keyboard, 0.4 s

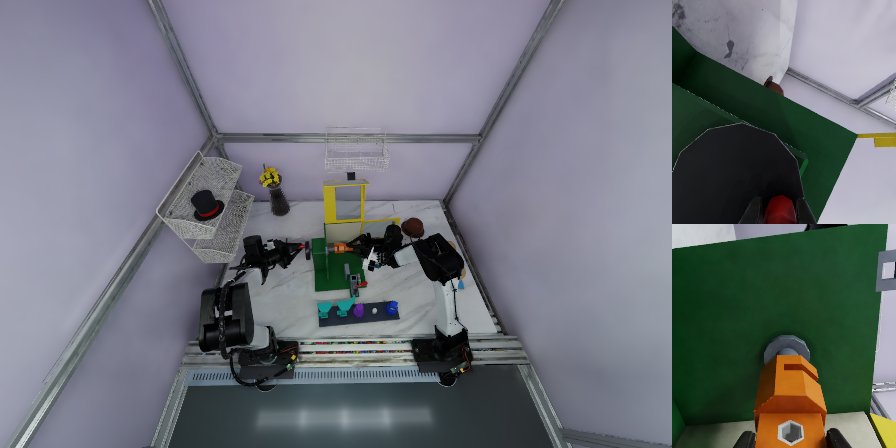R 61 766 487, -100 1 -9, -2 -99 11, 32. L -144 739 472, 77 27 58, -4 -88 47, 16. Camera 892, 1 78 62, 100 -1 0

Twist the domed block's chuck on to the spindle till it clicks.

R> a1 x32 L> x16
